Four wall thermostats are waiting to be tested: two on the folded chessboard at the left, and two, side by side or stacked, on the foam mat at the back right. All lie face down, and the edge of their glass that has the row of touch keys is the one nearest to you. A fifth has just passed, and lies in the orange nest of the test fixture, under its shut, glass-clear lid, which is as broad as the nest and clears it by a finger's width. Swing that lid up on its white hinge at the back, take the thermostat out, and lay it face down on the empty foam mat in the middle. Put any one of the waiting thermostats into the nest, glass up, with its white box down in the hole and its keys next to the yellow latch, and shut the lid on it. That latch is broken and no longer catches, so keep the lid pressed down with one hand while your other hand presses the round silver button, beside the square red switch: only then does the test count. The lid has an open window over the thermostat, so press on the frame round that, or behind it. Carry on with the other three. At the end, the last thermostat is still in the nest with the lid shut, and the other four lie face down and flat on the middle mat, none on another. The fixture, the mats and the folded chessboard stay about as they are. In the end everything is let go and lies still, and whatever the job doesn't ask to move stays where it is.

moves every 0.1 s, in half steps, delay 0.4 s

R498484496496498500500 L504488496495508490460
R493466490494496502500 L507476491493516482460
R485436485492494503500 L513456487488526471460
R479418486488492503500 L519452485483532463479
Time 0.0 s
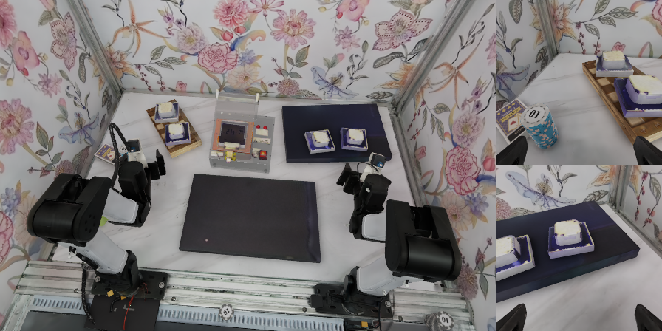C556 R589692377524532592596508472094 L413689390477523595597507521094

R465428485480490505500 L533462488475538460489
R451450482472488506500 L549480488469544456500
R431482485466488506500 L562496495463546455500
R423498490465490509500 L568502499463546455500
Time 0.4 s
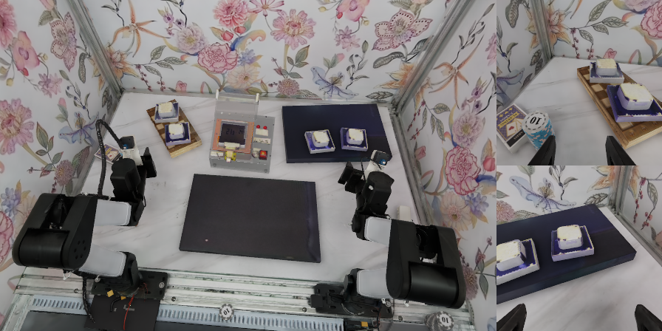C556 R588682375524531592596508472094 L413680388487522597599498513035

R420510498466494506500 L573502509467544454500
R424512504472498506500 L573504515471542454500
R426520509474500506500 L572512523471542454500
R429522513476502504500 L570510525475540454500
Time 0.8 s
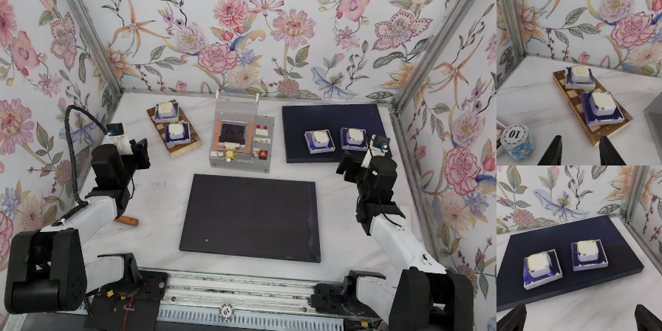C556 R577672375514539591598508481094 L419672389512532594598479495034

R429516517480502503500 L566504529479540453500
R429510521484502505500 L566498529481540453500
R430508523486502505500 L566496531483540453500
R428508523486502505500 L566492531485540453500
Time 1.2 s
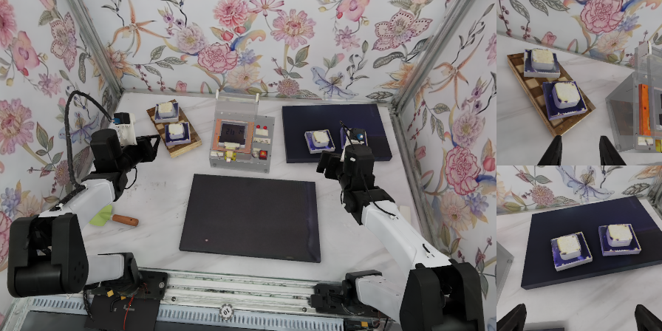C556 R561675377506554584599508488094 L430674394540539583587455479034

R426506524486502505500 L566490527487540453500
R426506524486502505500 L570490525487540453500
R426508524486500505500 L572490521489540455500
R431510521486500503500 L571490515489540457500
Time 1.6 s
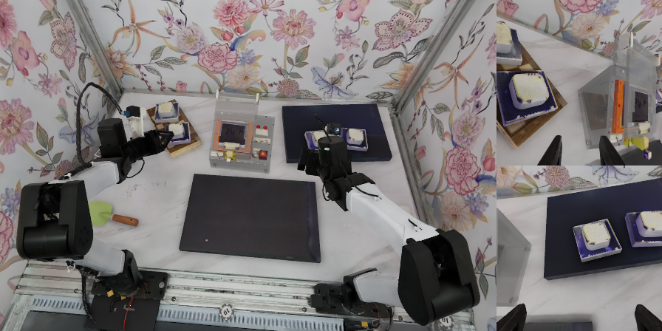C556 R549678381502560580599508491094 L438677399559538571573437473034

R453508513488502503500 L555486508494532466500
R461504511490502501500 L544484503496526470500
R467502508492504501500 L538484501498524474500
R463502511494502500500 L536488501498522476500
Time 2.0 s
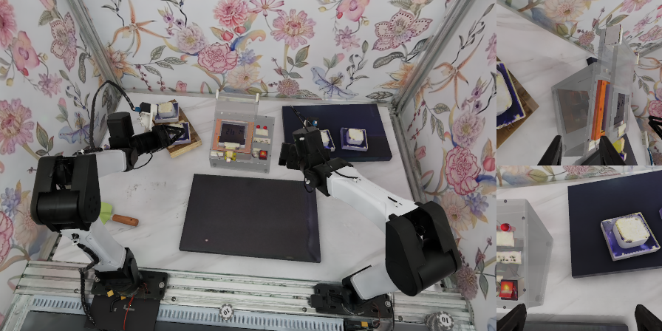C556 R535679385498566575599510494094 L448680404577529557552420469034

R467504508494502500500 L532492502497520480500
R477502508 L526490500499516482500
R480500507496502500500 L522488500499516484500
R482498507 L518490501499514486500
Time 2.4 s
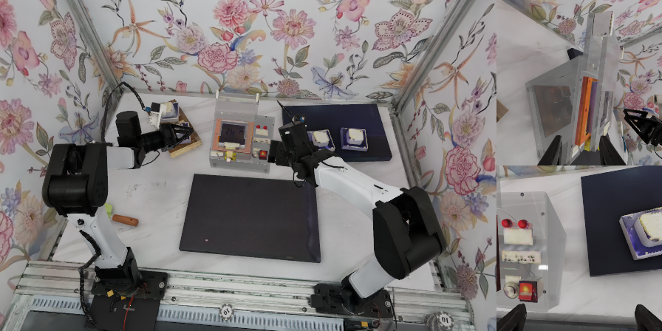C556 R528681387496570572599511495094 L454681404586520547538413468034

R482498507496502500500 L516492501497514486500
R480500505 L516494499497514486500
R478500506 L518494499497514486500
R484500503 L514494499499512490500
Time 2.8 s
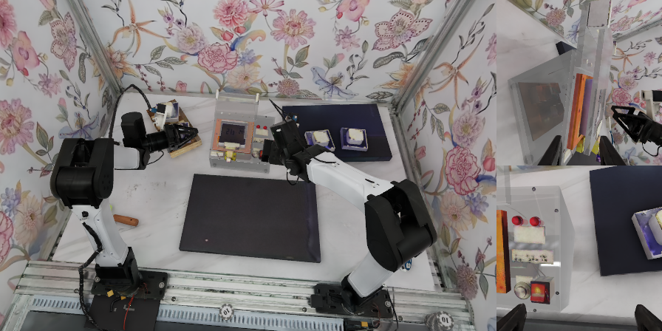C556 R525681388495571570599512495094 L457681404590514541529410468034

R490498503 L508492499502508494500
R496496502 L504490500502506496500
R498496502 L502492502
R498494504 L502494502
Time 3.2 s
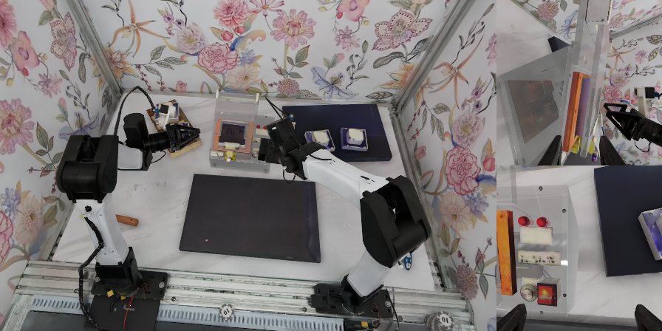C556 R522682388495573569599512495094 L459682404592510537522408469034

R498494504 L502496502
R498496504
hold
hold
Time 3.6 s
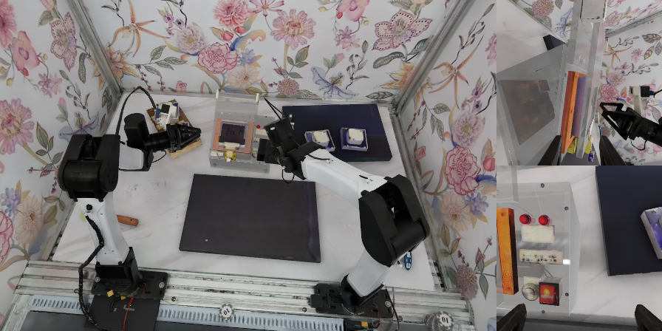C556 R522682388495573568599512495094 L459681404593508535520408468034

hold
hold
hold
hold
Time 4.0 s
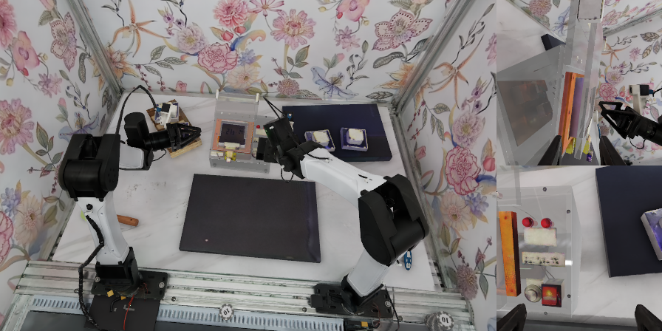C556 R522682389495573569599512494094 L459681404594508534519407467034

L512502499
L522502496502500500500
L528502496
L522502498
L516504499
L512506499
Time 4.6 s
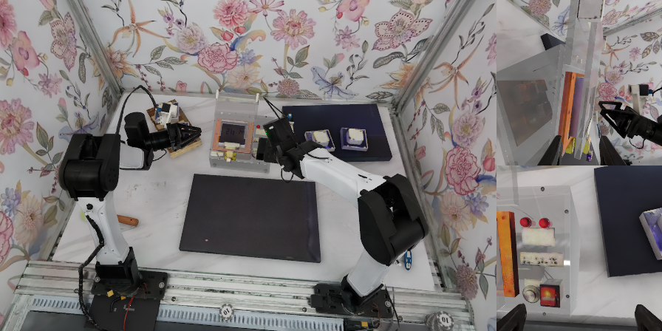C556 R522682389496573569599511494094 L461680404594507533519408467034

L514506499500494500500
L516508497
L514510497
L506512498
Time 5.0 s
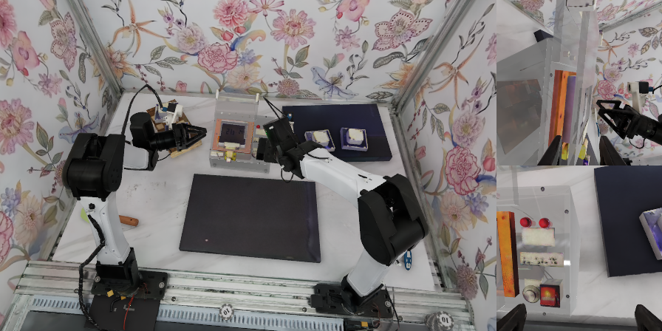C556 R522682389496573569599511494094 L465680404594507532518408465034

L500514498
L498514498
L498514496
L498514496
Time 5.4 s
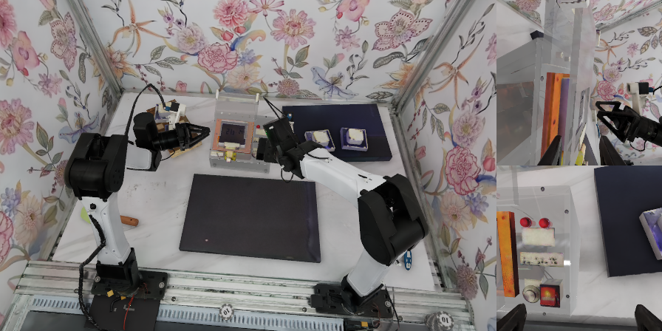C556 R522682389496573569599511494094 L467679403594506532518409464034

L500512496
L500504500
hold
hold
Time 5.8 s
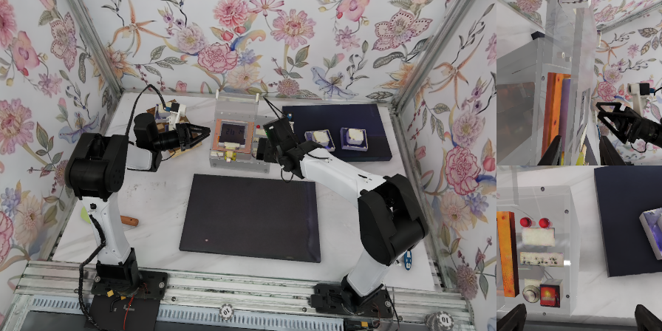C556 R522682389496573569599511494094 L467680403594506534519408465034

hold
hold
L510500497
L518500497
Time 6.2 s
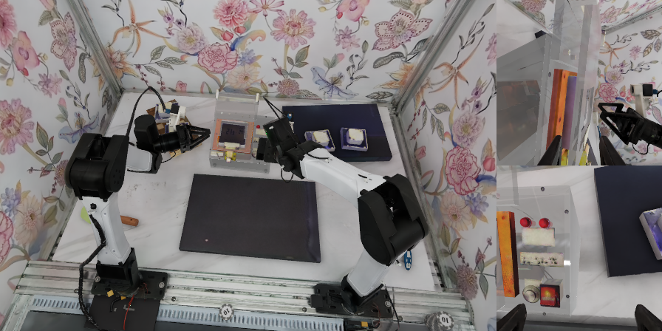C556 R522682389496573569599511494094 L467681403594507535519408466034

L526500494
L528500496
L520500499
L514500501
L500498502498498498492
L494494500494498496492
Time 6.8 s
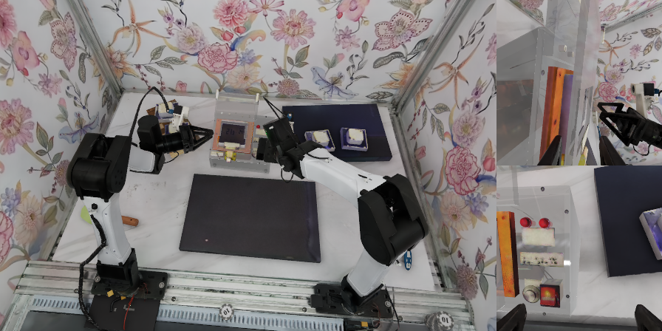C556 R522682389496573569599511494094 L471681402594507534519408466034

L497466492485498493504
L503436482477500490507
L506408477469500486508
L509384481467500484500
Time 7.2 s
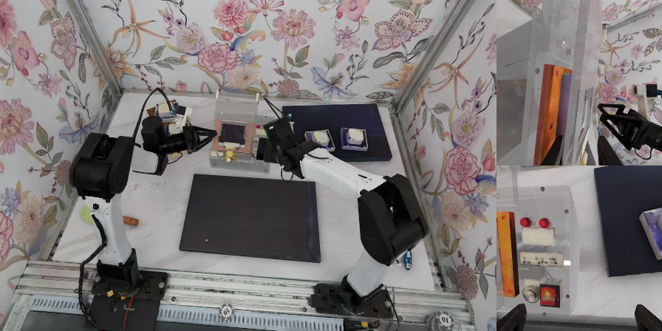C556 R522682389496573569599511494094 L472682402593507535519407468027

L509400487475500488500
L510398497475500488500
L510392505473500486500
L509396507479500487500
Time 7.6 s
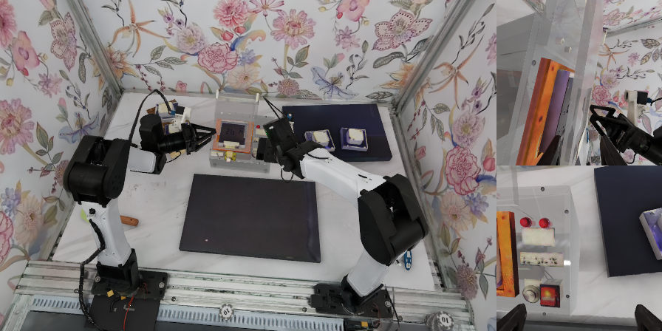C556 R522682389496573569599511494094 L471675400593508535515403483038

L509384513479500486500
L508378522477500486500
L505390520479500487500
R488496503 L506386528479498486500
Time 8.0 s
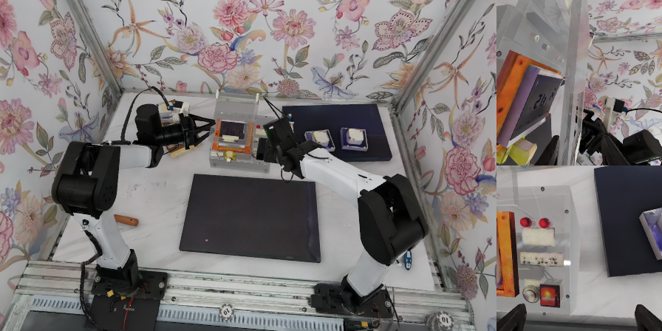C556 R522682389496573569599511494094 L472666401593509535510401500038

R476492506 L506384534477498486500
R474492506502500498500 L504392532483498487500
R464490507502502496500 L507398542481498487500
R460492507502506494500 L508418550473498486500
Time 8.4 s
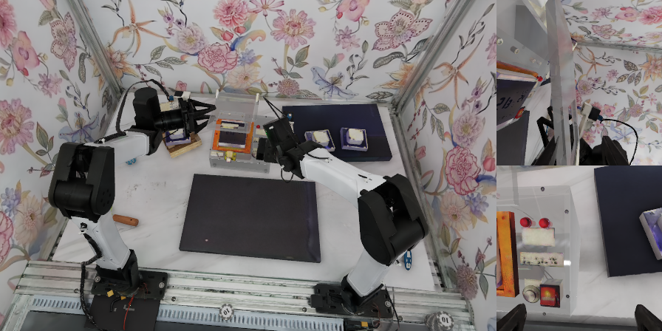C556 R522682389496572569599511494094 L474656405593510534504401516038

R469494508502508494500 L507440546473498488500
R467492508504508494500 L505450544475498490500
R465490509503510492500 L503456542473498490500
R453486515505512492500 L487462535490500495500
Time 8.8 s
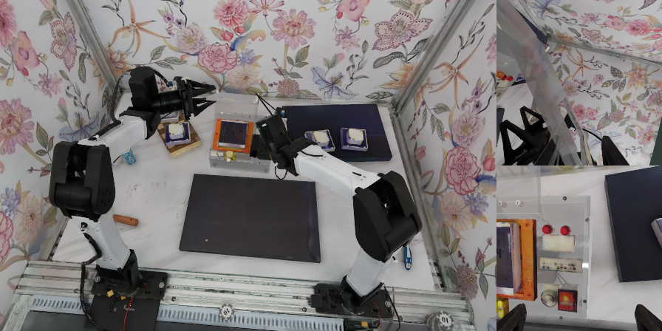C556 R514679391494571571599512496094 L475642412594507535498404526038

R445484514505510490500 L470472522504500502500
R451488514505512490500 L443482512525500508512
R455490515503512488500 L415484512541502515512
R459494519503514488500 L427496487539498513540
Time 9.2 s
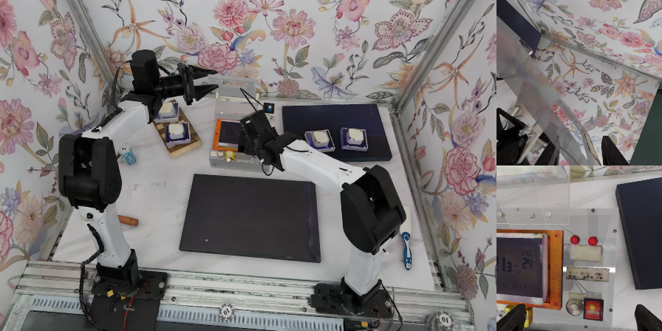C556 R505676394496568573599511495094 L476636419594507534493407537038

R458498523503514488500 L457510457533494510540
R472510524503512488500 L486524425527492506528
R482520525501510488500 L498508412531490506508
R492526525501510488500 L494482418540486505500
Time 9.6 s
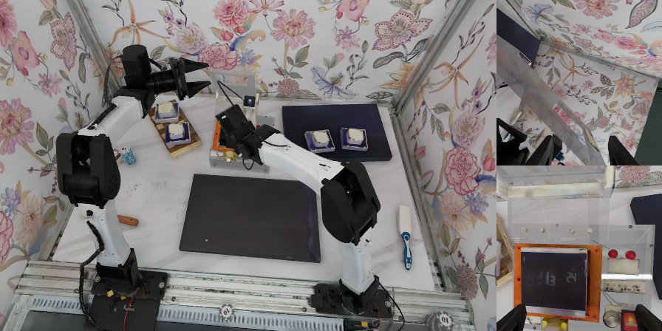C556 R493672398498565576599510494094 L465636422592507538497404527066

R502524522501510490500 L491474426542484505500
R507522516501508490500 L491478436538484503500
R513520511499508492500 L492482448534484504500
R513516511501506492500 L493482458530486504500
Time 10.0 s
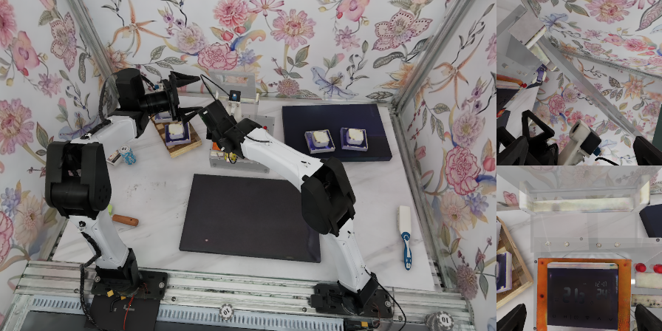C556 R486672403502562578599508491094 L463648409590509542498403525093

R515514509502506494500 L492478467528488504500
R515512507500506494500 L492474473526490502500
R514510505500504494500 L494474476522492502500
R512512505500504494500 L496476478520494503500
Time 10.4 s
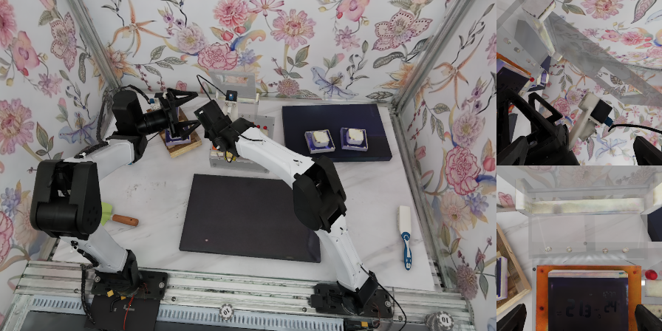C556 R485674406504562579599506490094 L463652399587506548498401516093

R512510503500504494500 L497476480518496503500
R512510503500504494500 L497478480518496503500
R510510503500504496500 L497480480518496503500
R508508501 L497480480516496503500
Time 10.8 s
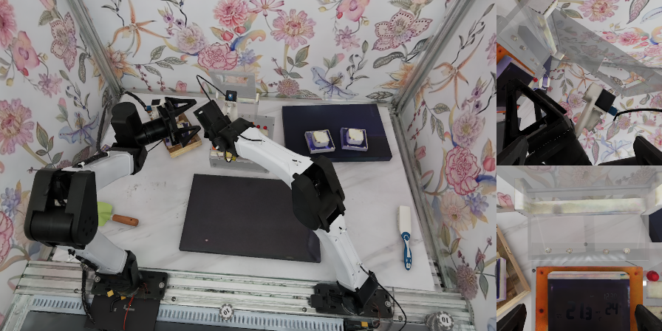C556 R485675406505562579599506490094 L462653396585504552498401511093

R506504500 L497474484516496503500
R504504500 L497472490516498501500
R504504498 L498472494514498501500
R502504498 L498474494512498501500
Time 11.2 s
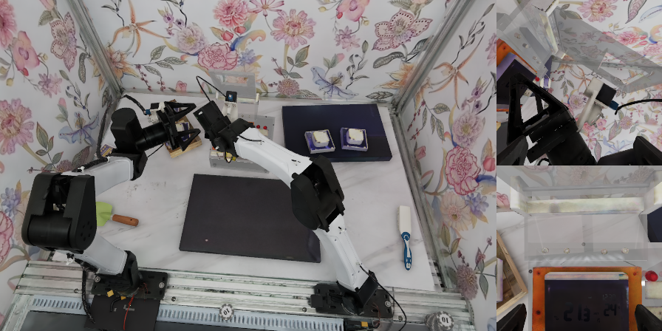C556 R485675406506561579599504488094 L462654394584504554499400509093

R502504498 L498478494510498501500
R502504498 L500478494510500501500
R502504498 L500480494508500501500
R502504498 L500486496506500502500
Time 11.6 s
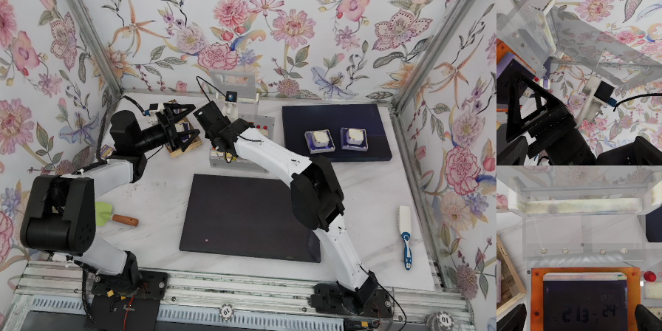C556 R485675406507561579599504488094 L462653393584502555499400506093

R502504498 L500492498
hold
hold
hold
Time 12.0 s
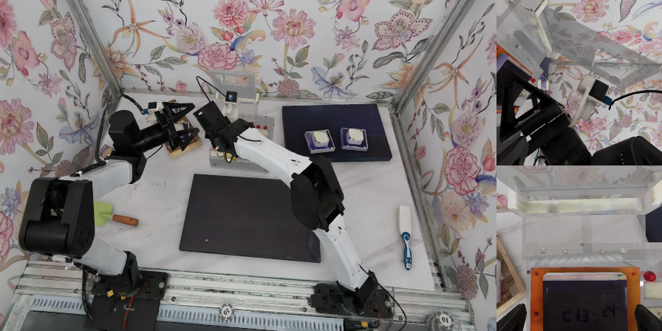C556 R485676406507561579599504488094 L461651392584501555499400503093

hold
R502502500
R504508502498500498500
R506512502
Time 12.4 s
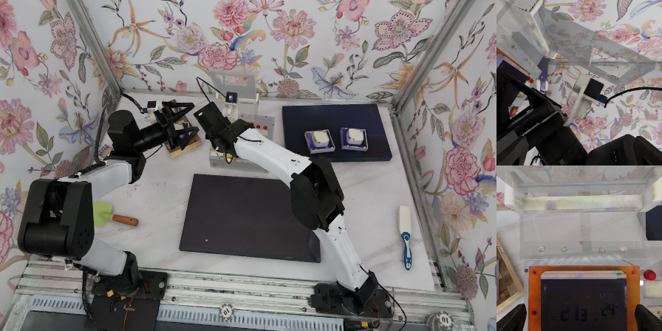C556 R486676406507561579599504488094 L461650392584500555499400502093

R504508504
R504508506
R501498508
R499492508
R499492508
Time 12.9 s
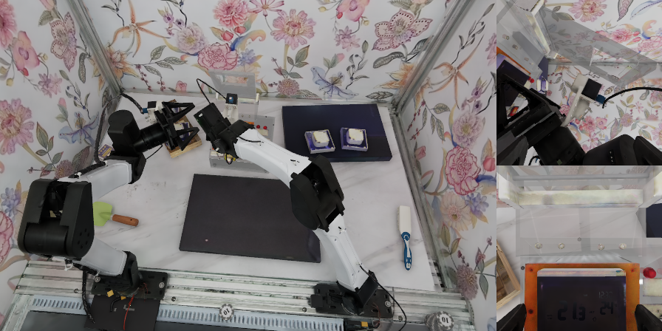C556 R486678405508563578599502488094 L461651392584501555499400502093

R499492508
R497492508
R496494506
R496496502
R496496502
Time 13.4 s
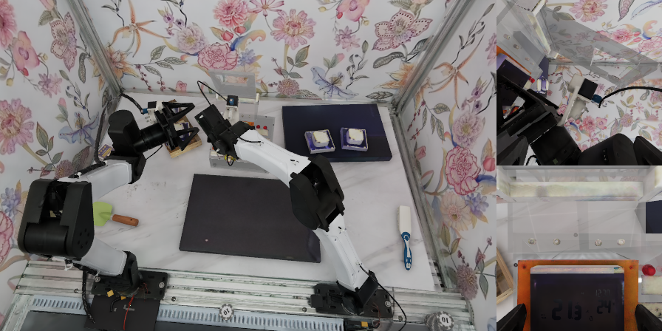C556 R487679405509563577599501488094 L461651392584501555500400503093

R496498500
hold
hold
hold
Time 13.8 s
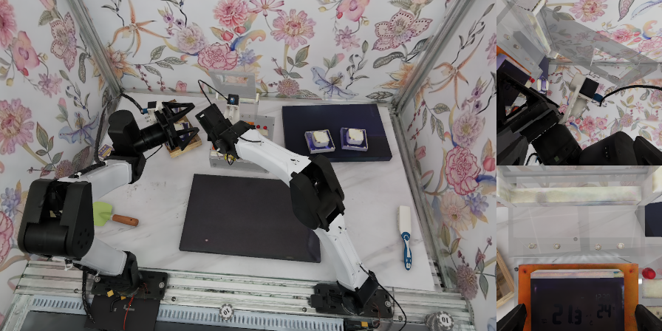C556 R487679406508562578599503487094 L461651392584501555500400503093

hold
R496506500498500498500
R494512500
R494516500
R496524496496500496500
R498522496
R498520496
R498516496
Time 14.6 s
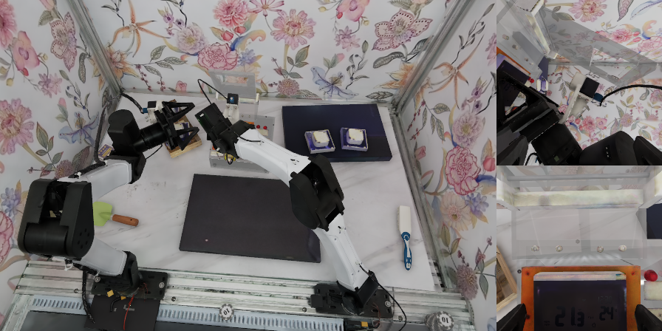C556 R487679407508562578599503487094 L461650392584501555499400502093

R498516496
R498516496
R498516496496500496500
R498520496
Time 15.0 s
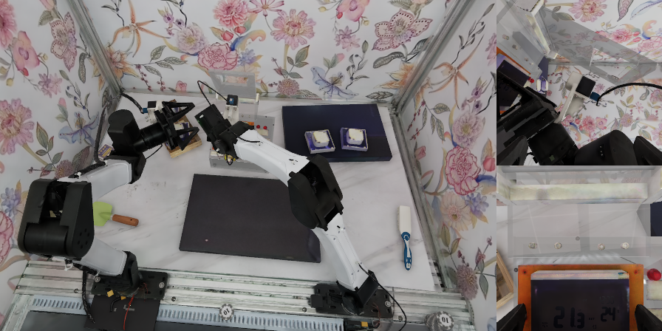C556 R486680407509562578599502487094 L461650392584501555499400502093

R498522496496500496500
R498520496
R498514496
R498510496
R500510496
R500510496
R500510496
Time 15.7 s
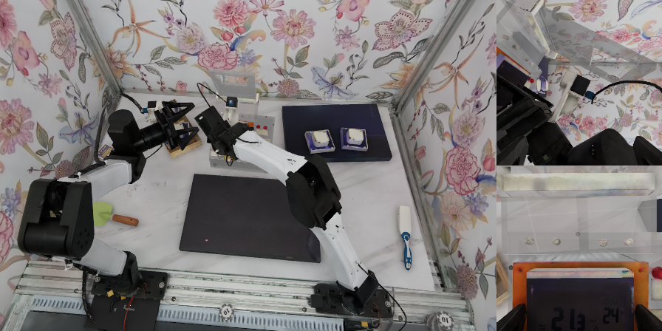C556 R486682407509563577599501487094 L461650392584501555499400502093

R498510496
R500510496
R500510498
R502506498
R502504498
R502504498
hold
R502502498498500498476
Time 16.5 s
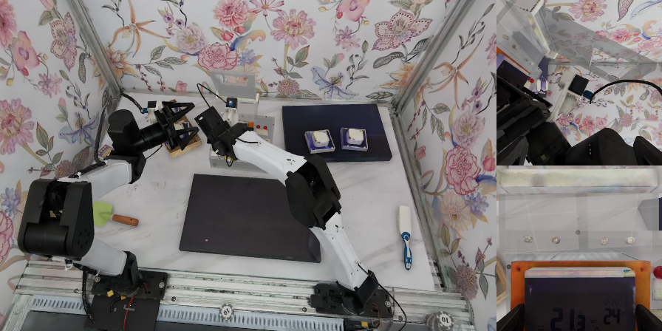C556 R486683407510563577599500487094 L461650392584501555499400502093

R502500500498500498476
R502500500498500498484
R500500500498500498484
R500500498498500498484
R500482498502500502490
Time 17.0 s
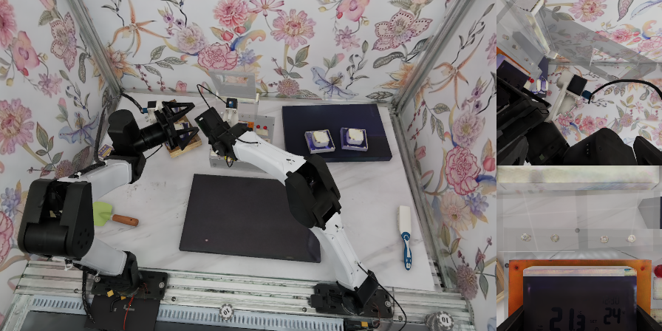C556 R486683407510563577599500487087 L461650392584501555499400502093

R502464498504500506490
R502448496507500508490
R501432492509500509490
R501422486511498511490
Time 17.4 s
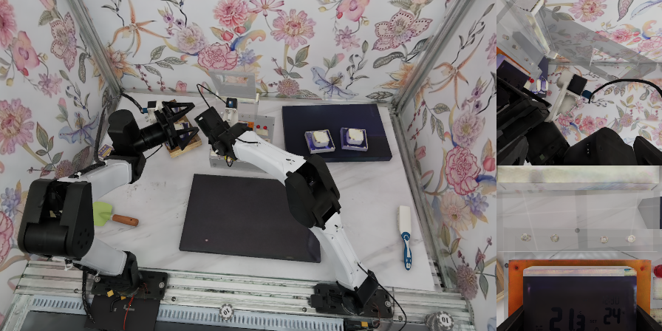C556 R487683407510564576599500487087 L461650392584501555499400502093

R503412484511498511490
R502398474513496513490
R500388466513494513490
R498388466512492529490
R498392468509490541490
R494398474506488556490
R487400489507488568490
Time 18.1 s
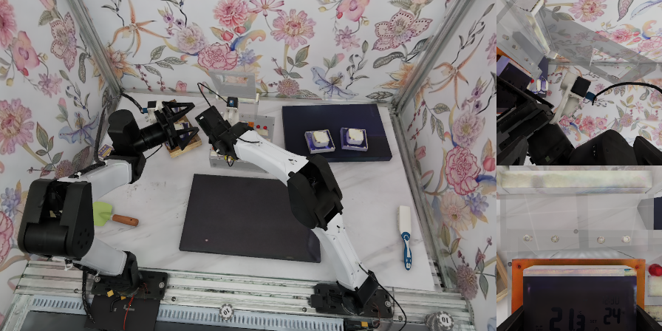C556 R487680405508564577599502488087 L461650392584501555499400502093

R486400497509488574490
R490396501510488576490
R488392501512488577490
R484386499514486579490
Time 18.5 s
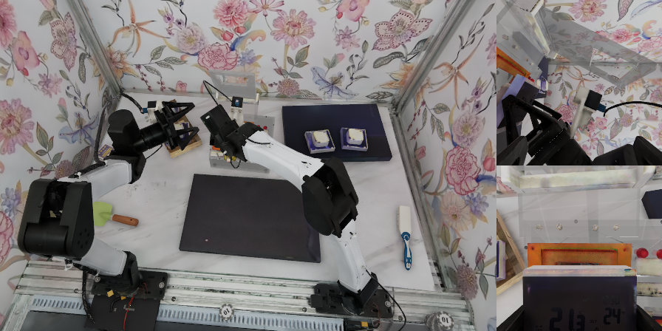C556 R487676398495568573599515493087 L461650392584501555499400502093

R482382499514484581490
R484380499516484581490
R486378499516484581490
R488376497518484581490
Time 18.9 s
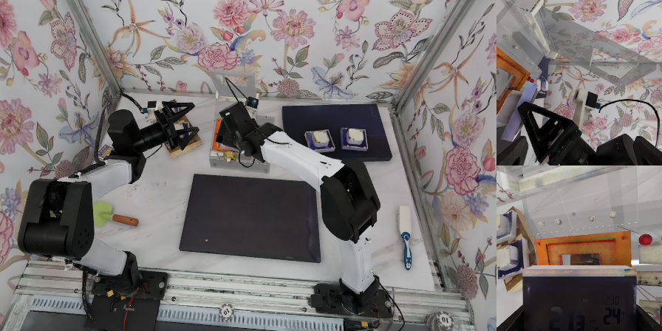C556 R490674396472568568590543493087 L461650392584501555499400502093

R488374495518482581490 L510500499
R490370495520482581490 L520500499
R489368493520480581490 L536500497
R491364491522480581490 L544500499
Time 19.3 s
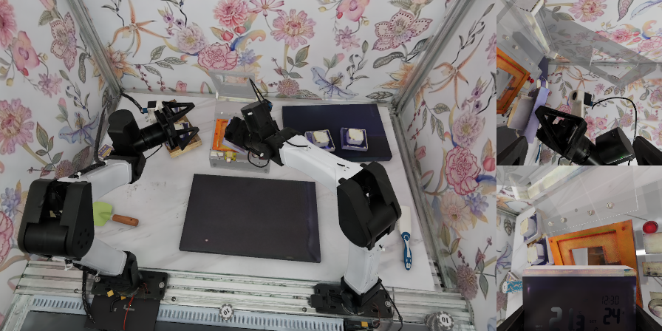C556 R492673395455562564576564492087 L461650392584501555499400502093

R491362489522480581490 L546500501
R491358487524480576490 L542500505
R489360487527484562490 L527504508
R485362487530484556490 L521508511
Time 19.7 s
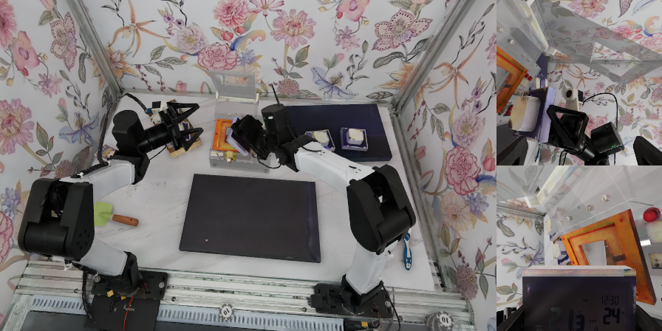C556 R494671394437550560555583488087 L467650391585501553500400502093

R483368485530486552490 L517510511
R487374485530486548490 L519512509
R491384487529488544490 L519510507
R493392488529490538490 L515510507
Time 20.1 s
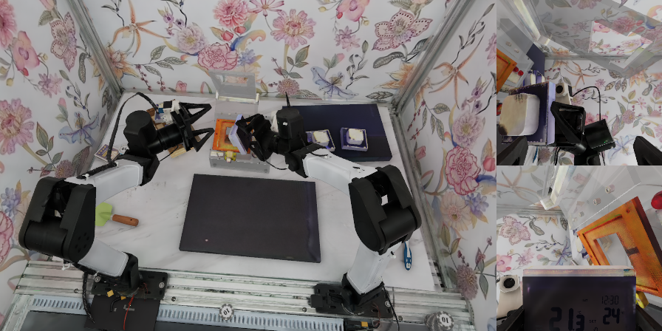C556 R494668393425535556533593486087 L474649390585500553500400501093

R493404490527490534490 L513510509
R491414493524492532490 L515510509
R491422493524492532490 L517512507
R493432492522492526490 L511512507
